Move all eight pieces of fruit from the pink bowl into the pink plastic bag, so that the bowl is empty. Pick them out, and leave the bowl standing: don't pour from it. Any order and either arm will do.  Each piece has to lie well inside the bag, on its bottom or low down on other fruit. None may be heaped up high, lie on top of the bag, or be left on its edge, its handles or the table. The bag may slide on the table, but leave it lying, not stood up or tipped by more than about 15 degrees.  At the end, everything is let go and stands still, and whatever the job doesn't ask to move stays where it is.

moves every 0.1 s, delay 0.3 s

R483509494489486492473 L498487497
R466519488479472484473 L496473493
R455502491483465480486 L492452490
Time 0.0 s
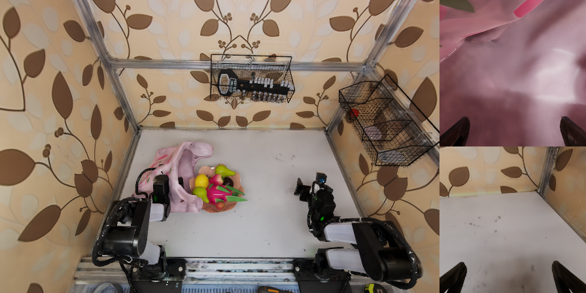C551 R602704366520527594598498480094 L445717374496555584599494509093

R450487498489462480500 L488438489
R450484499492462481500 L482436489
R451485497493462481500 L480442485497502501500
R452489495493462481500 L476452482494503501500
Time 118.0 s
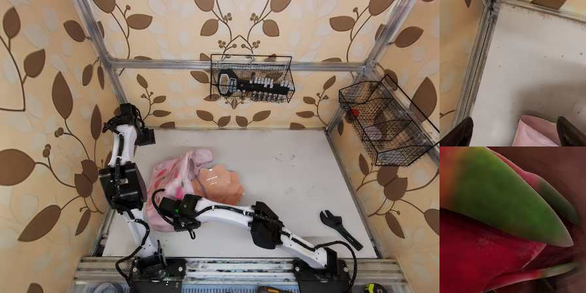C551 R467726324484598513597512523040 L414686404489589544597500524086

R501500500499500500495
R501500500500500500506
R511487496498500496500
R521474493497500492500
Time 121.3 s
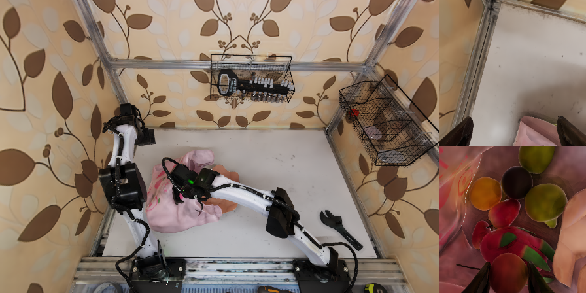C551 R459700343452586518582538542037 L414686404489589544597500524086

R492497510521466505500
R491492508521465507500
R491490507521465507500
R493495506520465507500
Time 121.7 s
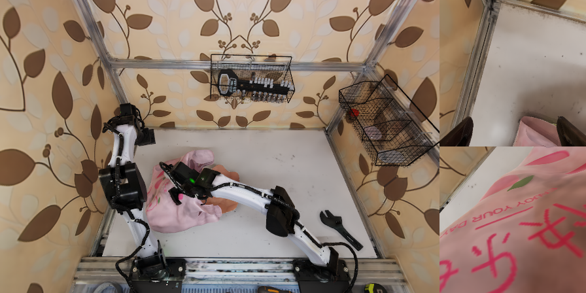C551 R455701345442580515560530574037 L414686404489589544597500524086

R495500504519464505500
R496507503519464504500
R496513503518465503500
R495514503517465504500
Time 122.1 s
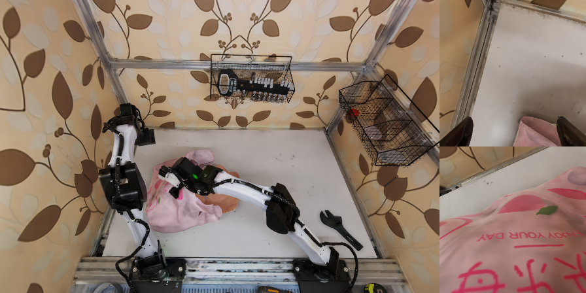C551 R452699348433574509530516594037 L414686404489589544597500524086

R492516507513473504500
R490518511509481504500
R489523512504492504500
R489526512501499503500
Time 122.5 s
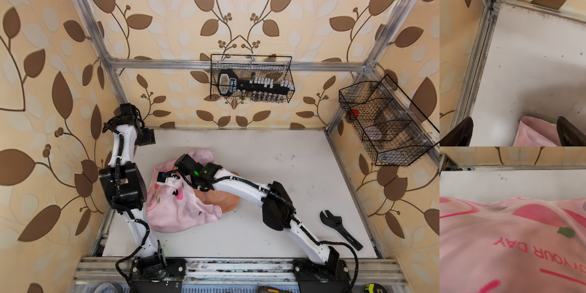C551 R450703350430571499498499600037 L414686404489589544597500524086

R495527507498501501500
R499525503496501499500
R502516502497501499514
R502509501497501499509
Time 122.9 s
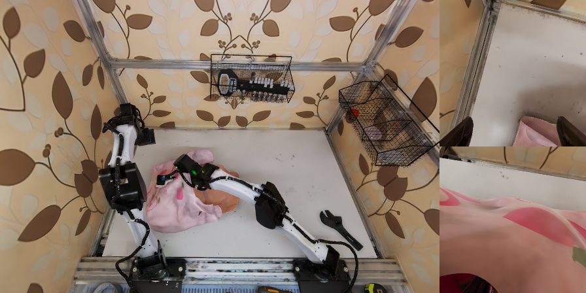C551 R447710353428570497489492599037 L414686404489589544597500524086

R502506501
R502506501497501500500
R502506501497501500500
R502506501497501500500
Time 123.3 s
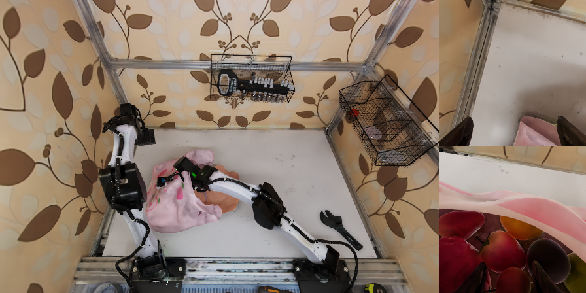C551 R446713353429570497489493599048 L414686404489589544597500524086

R503507501497501499500
R503507500497501499500
R503505500
R502504499
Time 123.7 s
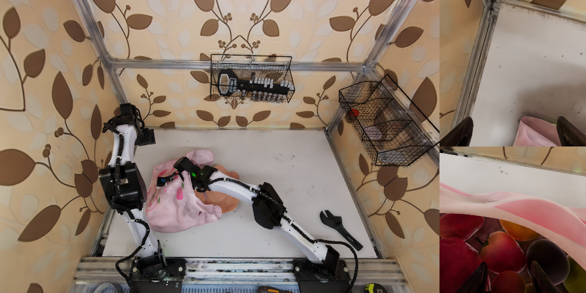C551 R446713353428570497489493599047 L414686404489589544597500524086

hold
hold
hold
hold
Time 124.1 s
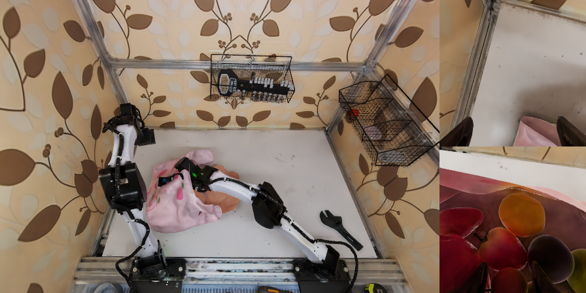C551 R447715353429570496490495599047 L414686404489589544597500524086

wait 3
R506487499
R513476498500498500500
R528458500500500502500
R539435503501501505500
R554428505502503507500
R557426508503504510500
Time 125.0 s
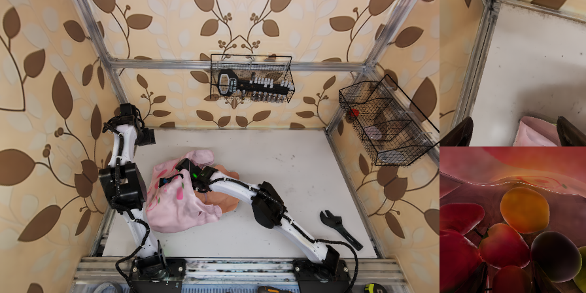C551 R449717353431572494489498599047 L414686404489589544597500524086

R561441506503504509500
R561457504503503507500
R554472501502501505500
R548480500502500503500
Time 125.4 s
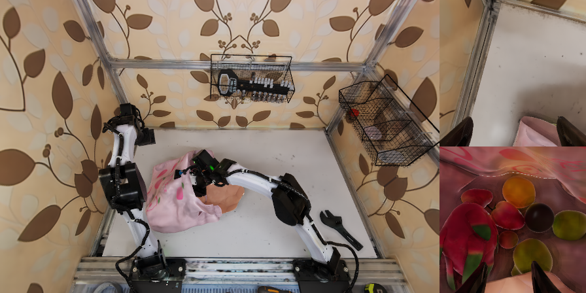C551 R468704354430571496495502600047 L414686404489589544597500524086

R535483500503500503500
R528485499503500502500
R515484498503499502500
R507484498503499503500
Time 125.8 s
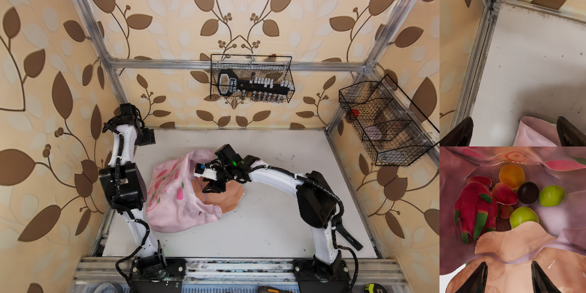C551 R486699356429570498501504600047 L414686404489589544597500524086

R502484497503498503500
R502484497503498502500
R502484497504498502500
R502484497504498502500
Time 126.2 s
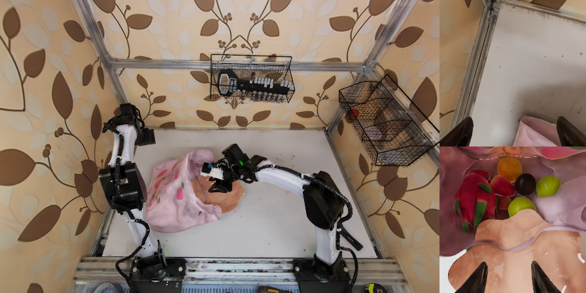C551 R491699356429570499503504600047 L414686404489589544597500524086

R502485497503499502500
R501491497
R501499498
R501505498
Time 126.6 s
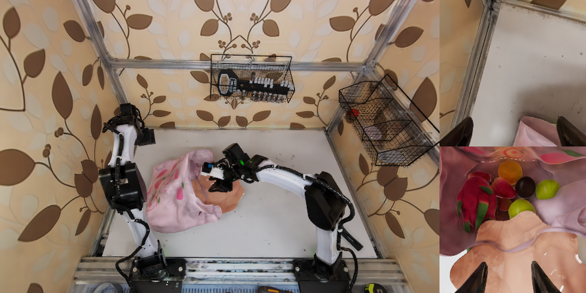C551 R491696356428569500502502600047 L414686404489589544597500524086

R501506498
R500505499
R500504500
R500503500
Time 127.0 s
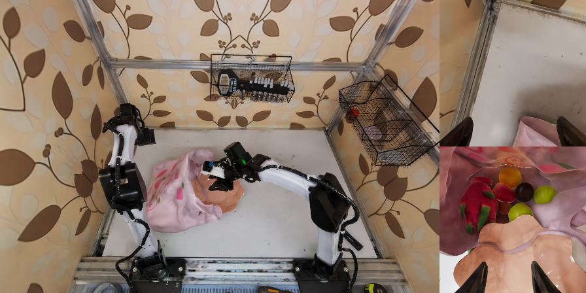C551 R492694356427568501501500600047 L414686404489589544597500524086

R500503500
R500503500
R500503501
R500502500
R500502500
R499502500
R500502501
R500502501
R500502501
R499502500
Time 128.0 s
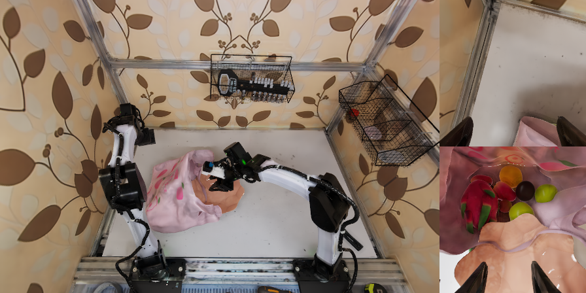C551 R492694356427568500501501600047 L414686404489589544597500524086

R499502500
hold
hold
hold
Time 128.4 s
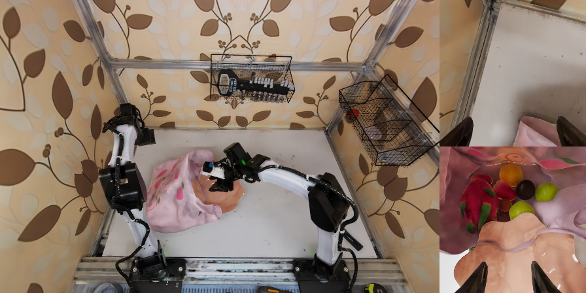C551 R492695356427569500501501600047 L414686404489589544597500524086

done
